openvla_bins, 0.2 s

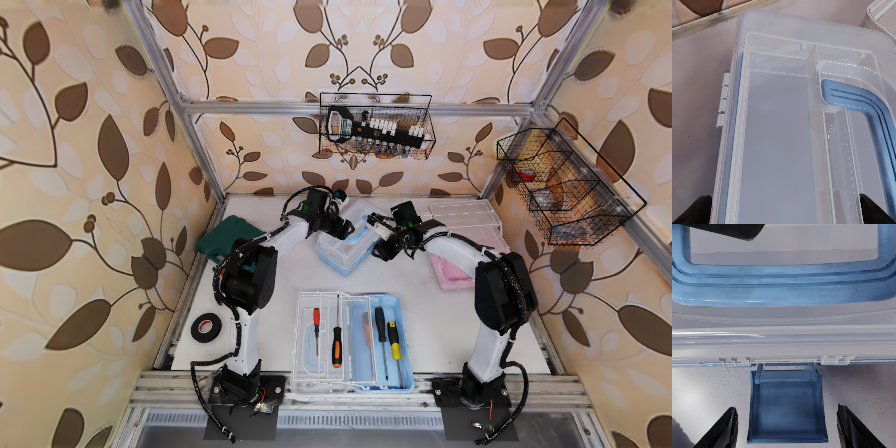R 150 80 947, -40 26 88, 67 -57 47, 57. L 24 4 981, 59 8 80, 74 36 -57, 79. Camera 882, 0 -64 -77

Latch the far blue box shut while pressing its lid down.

127 127 128 129 127 128 192 128 128 128 128 128 128 175
